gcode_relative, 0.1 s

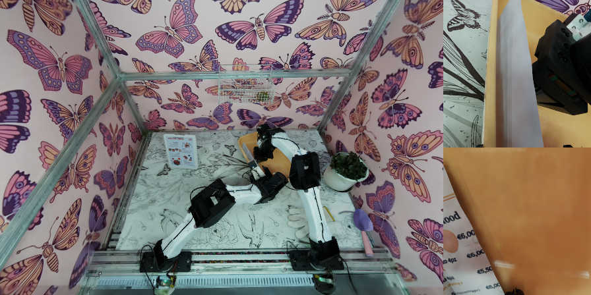R 492 -136 17, 7 19 -98, 1 -98 -19, 0. L 389 -116 79, 92 3 -39, 24 -85 48, 54. Camera -118 68 880, 64 1 -77, -1 -100 -1

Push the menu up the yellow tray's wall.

T1 G91 G1 X0.0 Y0.0 Z0.0 A0.1 B0.0 C0.0 S0.0
T2 G91 G1 X0.0 Y0.0 Z0.0 A0.0 B0.0 C0.0 S53.9
